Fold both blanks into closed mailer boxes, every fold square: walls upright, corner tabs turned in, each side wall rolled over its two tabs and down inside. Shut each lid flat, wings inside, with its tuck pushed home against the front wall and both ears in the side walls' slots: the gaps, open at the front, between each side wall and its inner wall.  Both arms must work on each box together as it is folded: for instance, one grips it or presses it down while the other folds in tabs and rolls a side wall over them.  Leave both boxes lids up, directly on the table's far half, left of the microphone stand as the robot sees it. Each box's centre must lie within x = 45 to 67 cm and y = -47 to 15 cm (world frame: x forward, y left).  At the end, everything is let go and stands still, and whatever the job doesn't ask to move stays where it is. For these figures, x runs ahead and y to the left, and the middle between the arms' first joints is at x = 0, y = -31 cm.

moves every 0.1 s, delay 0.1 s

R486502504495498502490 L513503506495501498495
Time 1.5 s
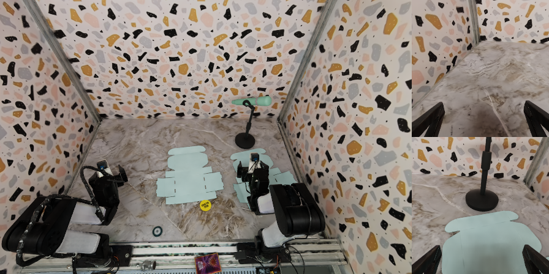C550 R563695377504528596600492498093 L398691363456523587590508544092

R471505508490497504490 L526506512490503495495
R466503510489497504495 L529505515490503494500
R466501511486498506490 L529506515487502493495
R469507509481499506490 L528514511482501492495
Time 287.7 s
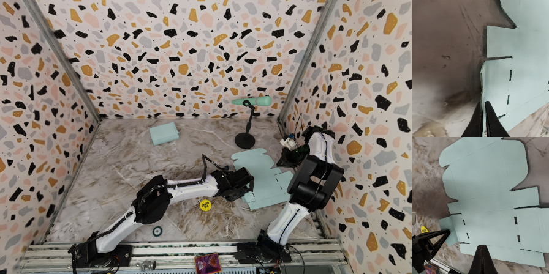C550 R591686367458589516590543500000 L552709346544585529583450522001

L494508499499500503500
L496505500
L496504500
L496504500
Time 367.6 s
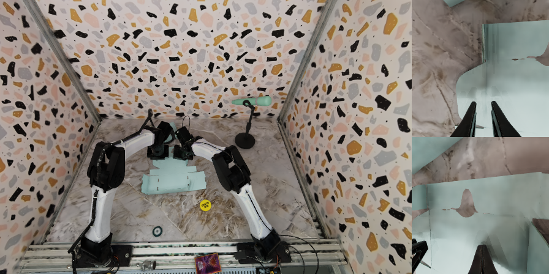C550 R470715398455584530589544511000 L449711392485597518599513511004

R504510497498500497500
R504510497498500497500
R504510497498500497500
R504510497498500497500
R504510497498500497500
R504510497498500497500
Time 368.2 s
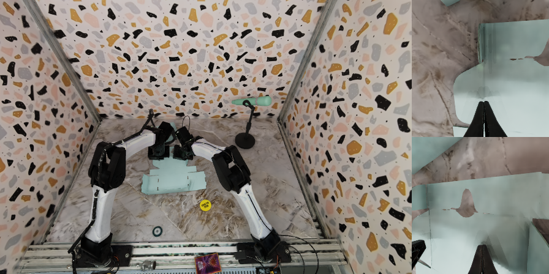C550 R470715398455584530589544511000 L449711393485597518598513511000

R504510497498500497500
R504510497498500497500
R504510497498500497500
R504510497498500497500
R504510497498500497500
R504510497498500497500
R504510497498500497500
R504511497498500497500
R504510497498500497500
R504510497498500497500
R504510497498500497500
R504510497498500497500 L498494499500500496514
R504510497498500497500 L496488499501500491510
R504510497498500497500 L494488498501500488517
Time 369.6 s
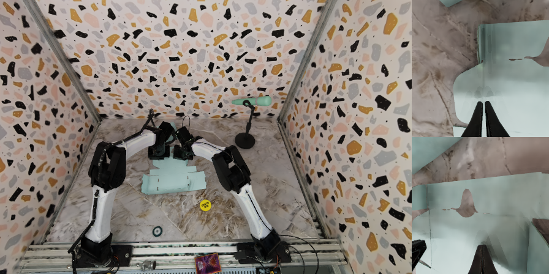C550 R470715398455584530589544511000 L449711392486597518599513511012

R504510497498500497500 L492487497502500485508
R504510497498500497500 L493484498504500483515
R504510497498500497500 L497482500506501481511
R504510497498500497500 L500482502506502481516
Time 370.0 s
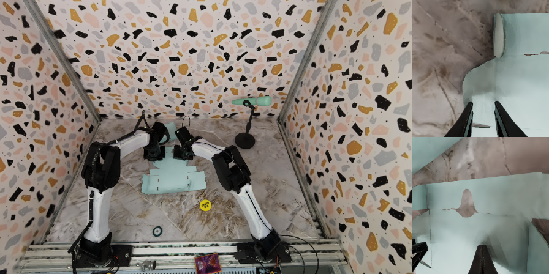C550 R470715398455584530589544511000 L445711390496599516599502515030

R504510497498500497500 L500483503507503481510
R504510497498500497500 L500484503507503481515
R504510497498500497500 L499484501507503481511
R504510497498500497500 L503486503506503485506
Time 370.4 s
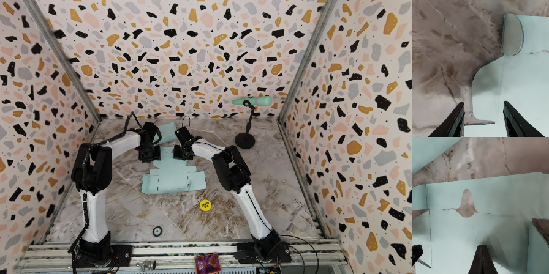C550 R470715398455584530589544511000 L442711390509598517598488516050

R504510497498500497500 L506488504506503489500
R504510497498500497500 L508495504506503492500
R504510497498500497500 L507503502505503494500
R504510497498500497500 L506503501504503495500
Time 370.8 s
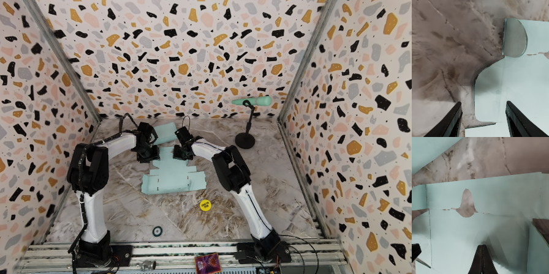C550 R470715398455584530589544511000 L442712390515597519597482516050

R504510497498500497500 L506500503505503495500
R504510497498500497500 L506499503504503495500
R504510497498500497500 L505500501503503496500
R504510497498500497500 L507499501503502496500
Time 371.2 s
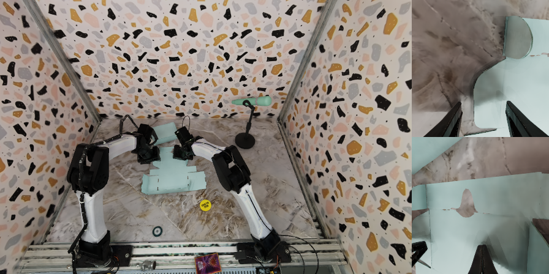C550 R470715398455584530589544511000 L443713391516597521597481515050

R504511497498500497500 L509500501502502496500
R504510497498500497500 L510500500502502496500
R504510497498500497500 L512500500501502496500
R504510497498500497500 L512500500501502496500
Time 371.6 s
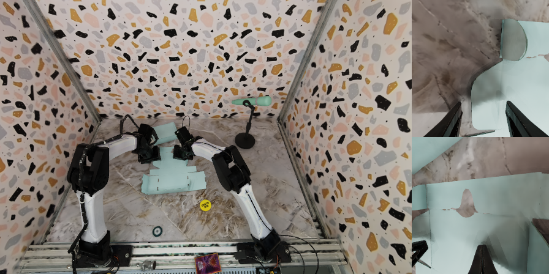C550 R470715398455584530589544511000 L444713391516596521597481514050

R504510497498500497500 L511500500501502496500
R504510497498500497500 L508500501501501496500
R504510497498500497500 L507500502501501496500
R504510497498500497500 L506498502501501497494
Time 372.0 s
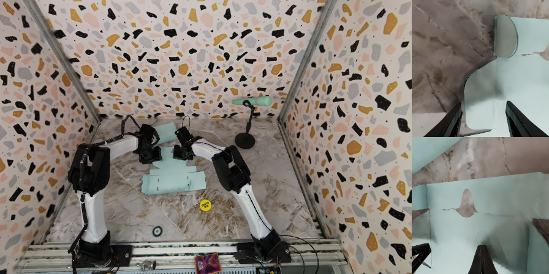C550 R470715398455584530589544511000 L445713391516596521597481514050

R504510497498500497500 L506496502501501497494
R504510497498500497500 L506494502501501497495
R504510497498500497500 L505492502501501497500
R504510497498500497500 L505491501501501497500
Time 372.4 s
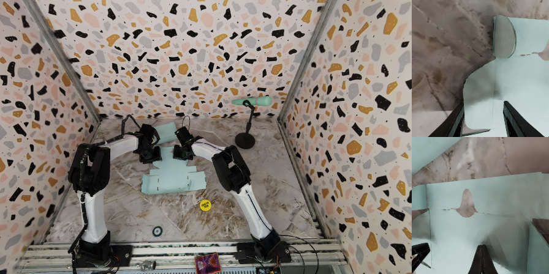C550 R470715398455584530589544511000 L445713391516596521597481514043

R504510497498500497500 L506491501501501497500
R504510497498500497500 L507489501501501497500
R504510497498500497500 L509487502502501496500
R504510497498500497500 L510487502502501497495
